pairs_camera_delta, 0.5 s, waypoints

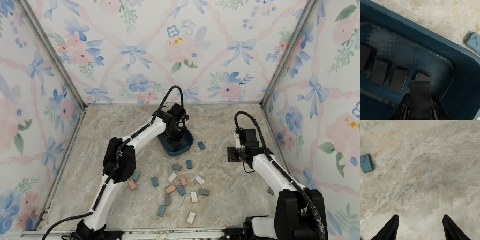R 263 162 907, -1 16 99, 100 -1 1, 60. L -17 97 1002, 20 42 89, 80 46 -39, 24. Camera 907, 0 -63 -78

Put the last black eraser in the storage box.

R: position x=+0 y=+0 z=+0 rotation rx=+0.0 ry=+0.1 rz=+0.0 | L: position x=-2 y=-1 z=+28 rotation rx=+2.5 ry=-1.2 rz=-2.7 grip=-13
